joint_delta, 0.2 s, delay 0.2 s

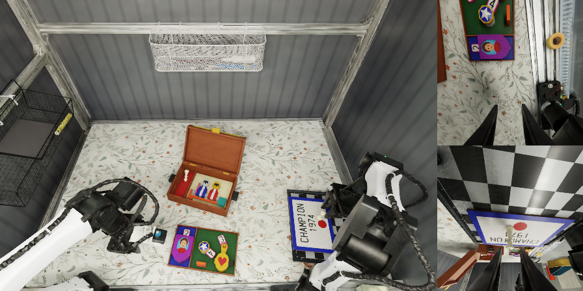R joints -35 93 71 -80 -16 54, 222 -398 123, 0 35 -94, -100 1 0, 31. L joints -34 63 53 -75 11 66, 127 181 133, -4 -20 -98, -99 17 1, 39. Camera -122 -49 882, 63 -1 -77, -2 -100 0

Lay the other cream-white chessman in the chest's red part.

R508501477526501508501 L500500500500500500499
